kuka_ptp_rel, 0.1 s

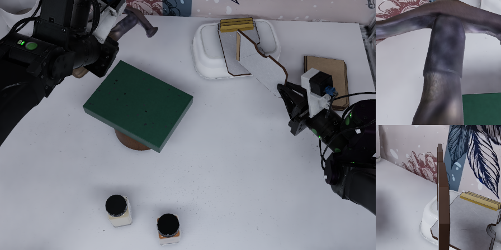R joints -4 88 34 47 -40 -11, 408 -220 195, 79 61 -10, 61 -78 10, 5. L joints -18 99 94 -38 -2 17, 464 152 250, 69 -20 -69, -48 -84 -24, 31. Camera -12 4 833, 45 -3 -89, 1 -100 4

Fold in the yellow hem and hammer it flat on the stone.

R: PTP_REL {A1 -0.29, A2 -0.05, A3 0.20, A4 -0.69, A5 0.19, A6 -12.10}
R: GRIP(0.0)
L: PTP_REL {A1 -0.13, A2 0.07, A3 0.07, A4 -0.07, A5 -0.23, A6 -0.11}
L: GRIP(0.5)
